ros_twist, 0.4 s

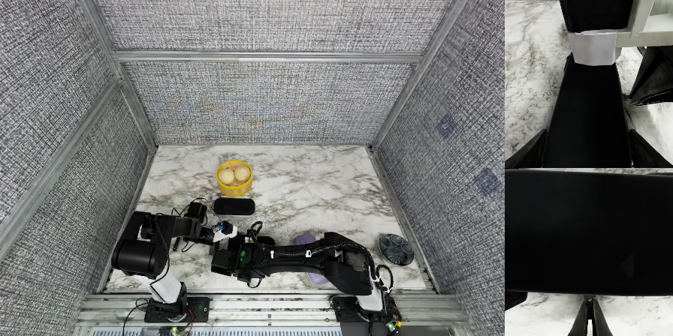R 133 69 26, 33 -5 -94, -8 -100 2, 4. L 206 123 38, -6 -90 -44, -100 6 3, 79. Camera -121 68 877, 64 -1 -77, 0 -100 0

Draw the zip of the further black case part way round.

right_twist: {linear: {x: -0.002, y: 0.000, z: -0.001}, angular: {x: 0.00, y: 0.00, z: 0.00}}
right_gripper: {position: 0.000}
left_twist: {linear: {x: 0.001, y: 0.002, z: 0.006}, angular: {x: -0.02, y: 0.03, z: 0.02}}
left_gripper: {position: 0.061}
